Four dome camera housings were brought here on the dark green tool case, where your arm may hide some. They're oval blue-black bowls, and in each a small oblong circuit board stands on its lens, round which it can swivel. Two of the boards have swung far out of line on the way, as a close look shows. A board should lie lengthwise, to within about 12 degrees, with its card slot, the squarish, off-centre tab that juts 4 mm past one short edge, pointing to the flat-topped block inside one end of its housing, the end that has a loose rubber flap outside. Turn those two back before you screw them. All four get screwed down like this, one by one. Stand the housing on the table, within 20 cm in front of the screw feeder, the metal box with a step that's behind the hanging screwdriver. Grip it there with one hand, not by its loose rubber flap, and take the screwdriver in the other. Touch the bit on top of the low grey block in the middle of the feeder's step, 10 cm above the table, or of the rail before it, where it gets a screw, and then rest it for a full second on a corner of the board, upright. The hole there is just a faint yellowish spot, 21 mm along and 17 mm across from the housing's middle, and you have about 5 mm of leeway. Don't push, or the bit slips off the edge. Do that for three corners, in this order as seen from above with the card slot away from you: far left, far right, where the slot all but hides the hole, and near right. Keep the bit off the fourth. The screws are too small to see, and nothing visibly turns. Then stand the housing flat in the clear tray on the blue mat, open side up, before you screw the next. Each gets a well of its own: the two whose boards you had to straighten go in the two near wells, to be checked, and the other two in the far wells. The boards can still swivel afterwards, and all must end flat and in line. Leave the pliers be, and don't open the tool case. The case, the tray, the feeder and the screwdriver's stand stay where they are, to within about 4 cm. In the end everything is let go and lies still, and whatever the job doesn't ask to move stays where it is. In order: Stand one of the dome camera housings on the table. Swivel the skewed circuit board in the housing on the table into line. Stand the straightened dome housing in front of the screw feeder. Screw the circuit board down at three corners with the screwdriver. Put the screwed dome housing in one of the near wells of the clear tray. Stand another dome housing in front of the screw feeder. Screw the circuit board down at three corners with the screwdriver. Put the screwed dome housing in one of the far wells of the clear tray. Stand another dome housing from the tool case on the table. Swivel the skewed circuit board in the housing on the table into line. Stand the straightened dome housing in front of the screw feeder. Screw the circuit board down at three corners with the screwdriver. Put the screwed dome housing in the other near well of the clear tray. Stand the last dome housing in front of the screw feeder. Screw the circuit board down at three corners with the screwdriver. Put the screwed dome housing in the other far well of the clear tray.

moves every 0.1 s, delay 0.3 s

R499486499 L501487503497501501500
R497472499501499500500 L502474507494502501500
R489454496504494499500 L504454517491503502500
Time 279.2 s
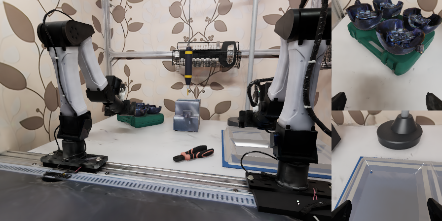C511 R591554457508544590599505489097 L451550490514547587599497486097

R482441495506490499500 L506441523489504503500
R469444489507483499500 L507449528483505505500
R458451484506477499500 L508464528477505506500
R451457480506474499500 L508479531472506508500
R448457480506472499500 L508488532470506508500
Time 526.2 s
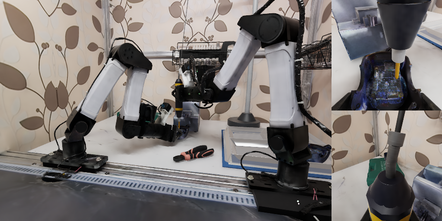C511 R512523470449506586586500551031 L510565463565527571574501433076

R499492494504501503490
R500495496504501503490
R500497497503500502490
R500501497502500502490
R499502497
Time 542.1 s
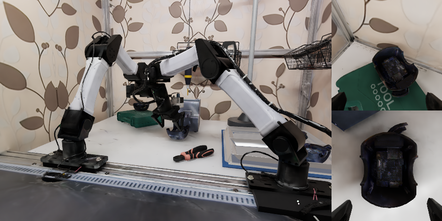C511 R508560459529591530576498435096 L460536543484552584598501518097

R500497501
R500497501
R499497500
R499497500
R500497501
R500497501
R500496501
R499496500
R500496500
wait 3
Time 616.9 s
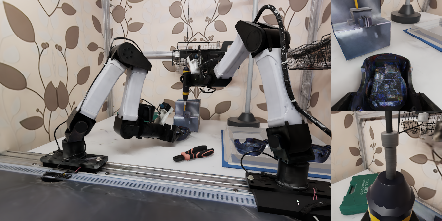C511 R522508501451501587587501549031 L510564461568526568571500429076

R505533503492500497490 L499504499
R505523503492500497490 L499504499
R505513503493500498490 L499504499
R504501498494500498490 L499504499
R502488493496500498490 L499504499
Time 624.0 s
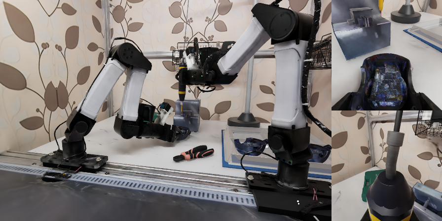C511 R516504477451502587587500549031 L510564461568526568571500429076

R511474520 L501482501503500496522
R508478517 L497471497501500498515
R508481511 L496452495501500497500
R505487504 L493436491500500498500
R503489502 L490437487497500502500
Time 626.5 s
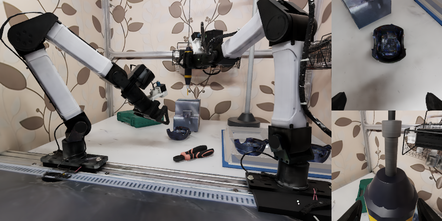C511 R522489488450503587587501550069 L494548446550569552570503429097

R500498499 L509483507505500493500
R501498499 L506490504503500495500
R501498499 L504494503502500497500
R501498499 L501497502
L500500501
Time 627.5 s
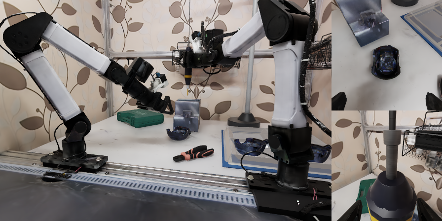C511 R522488488450503587587501550069 L498539448558559557570500429097

L499502499
L499502499
L499502499
L499502500
L499502500
L499502499
L499502499
L499502499
R507501487 L485499506499498502500
R514501474 L472496511498496503500
R513501476 L474496510498496502500
R512499479500501500500 L473497508496497503500
R509506482498503499500 L471499508495498504500
R510518479495504497500 L463497512494497505500
R508517485495504497500 L473494508496498503500
R503520490493507496500 L475493506495500502500
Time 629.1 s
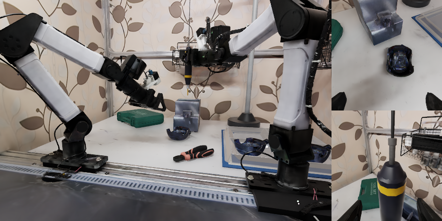C511 R526486479451501587587501549069 L488537453552560561575501434097

R497526494490509495500 L472495507494500503500
R494536494487511494500 L464494511494498503500
R497535497488510494500 L475493507495499502500
R500535498487512494500 L477494505495501501500
R500535498486514495500 L475494506494501501500
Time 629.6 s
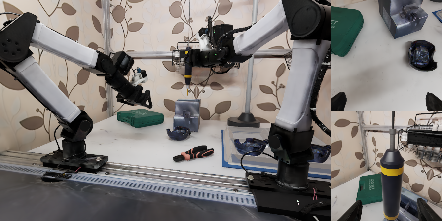C511 R529488474456503590590501544069 L475535458545564562581501441097

R497537496485515495500 L467492511494498502500
R498532498488512495500 L477494507495500501500
R498537499485515495500 L479496506495501501500
R496542499483519494500 L475497507494501501500
R495537500485515495500 L481497506495501500500
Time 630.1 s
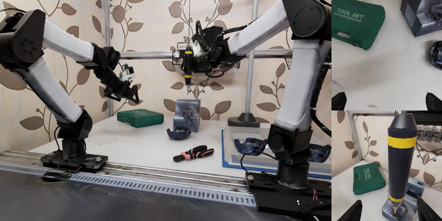C511 R525497471468517593595501532069 L459531465536568564586502450097

R496541498484517495500 L494497501497503499500
R500543497482520495500 L505499496498505499500
R495546495480523496500 L507500496498505498500
R493551492478523496500 L506499497498504498500
R497554490477525496500 L506498498499503498500
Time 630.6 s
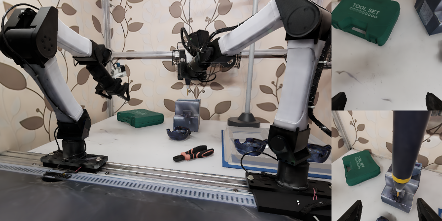C511 R523507469484532593599502516069 L450530469531572562588502453097

R500555489477526496500 L504498499
R501555486477526497527 L503499500
R501555484478525497527
R503555481477525498515
R503555480478525498500
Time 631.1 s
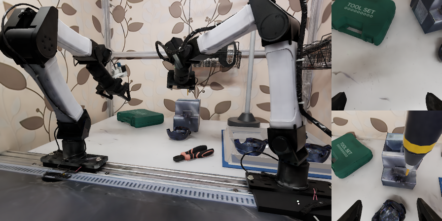C511 R516520469505552585599505491076 L451530468534572561587500451097

R503554479478525499500
R502554477477524500500
R501554475477523501500
R501552474477522501500
R503542475481516499500
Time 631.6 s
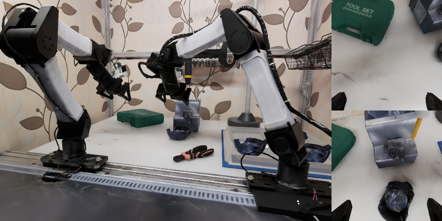C511 R512533467521569569594507465096 L451530468535572560587500450097

R504538476482514499500
R505534477484512499500
R503532480485511499500
R504532482486509497500
R507527483487507495500
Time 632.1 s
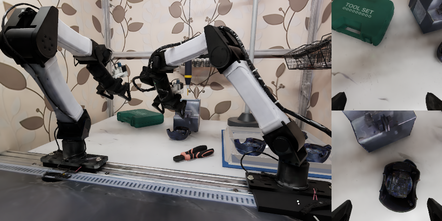C511 R508547464527583549581508442096 L451530468535572560587500450097

R508525485488506495500
R509523485489505495500
R508523486489505495500
R508525486489505495500
R508526487489505495500
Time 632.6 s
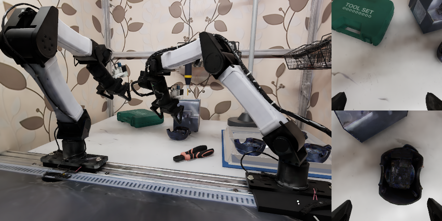C511 R506552461526588540574508434096 L451530468535572560587500450097

R510524486490504494500
R511520487491503493500
R511517488492502492500
R512516489492501492500
R512516489492500492500
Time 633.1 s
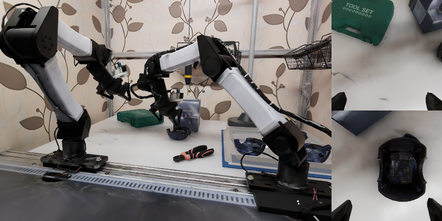C511 R504555460524591535571508430096 L451530468535572560587500450097

R513517489492500491500
R512515490493500492500
R509509492495500494500
R506502495497500496500
R504497498
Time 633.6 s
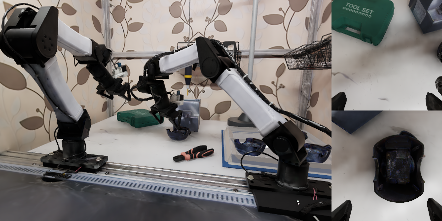C511 R505558459527591532570504429096 L451530468535572560587500450097

R502497500
hold
hold
hold
hold
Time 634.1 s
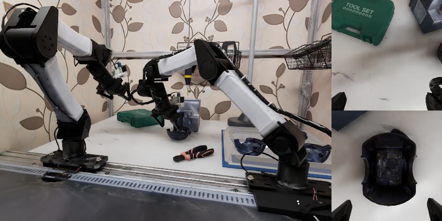C511 R507559457531591528570498429096 L451530468535572560587500450097

R501503503
R502505504501502500500
R503508505
R503510505
R503514506
R503518505
R504523505
R505525506
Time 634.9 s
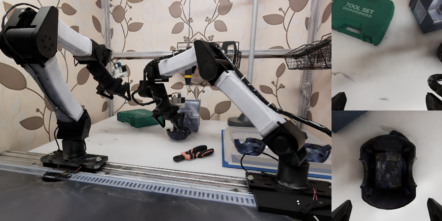C511 R508560458531591527569498428096 L451530468535572560587500450097

R504523506
R503519506
R501513505
R500509503
R500507502
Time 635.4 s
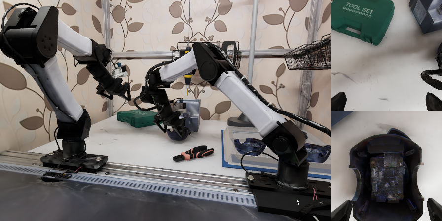C511 R510566459532591527568498427096 L451530468535572560587500450097

R501506501
R502506501500499499465
R502506500500499499465
R502506500500499499482
R502505499499499499487
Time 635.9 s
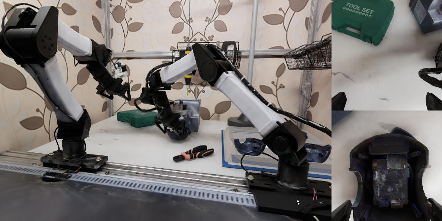C511 R509568460531591528568499426088 L451530468535572560587500450097

R501505499499499500487
R501505499499500500487
R501505499
R501505498
R501505499
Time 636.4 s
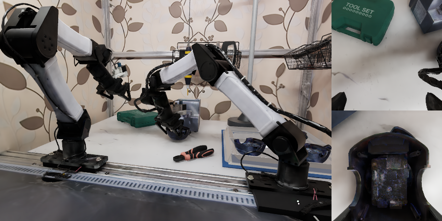C511 R510568460531591529569499427076 L451530468535572560587500450097

R501505498
R501498498
R501491498
R501480498
R501469498
R500463499
R499462500
R501472498
R502481496
R502488496
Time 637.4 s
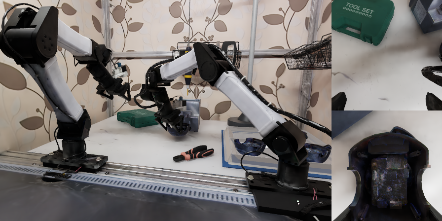C511 R510562461532590529569499427076 L451530468535572560587500450097

R501489497
R499489498
R499489499
R498489499
R498491500
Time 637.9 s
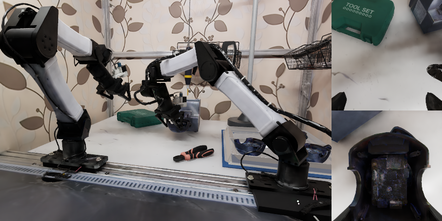C511 R510559460533590528569498427076 L451530468535572560587500450097

R499494499
R499495500
R499496500
R499496500
R499496501
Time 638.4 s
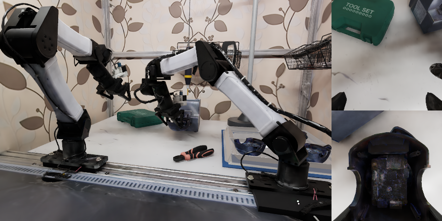C511 R510558460532591527569497427076 L451530468535572560587500450097

R499496501
R499496501
R499496501
R499496501
R499496501
R499496501
R499496501
R499497501
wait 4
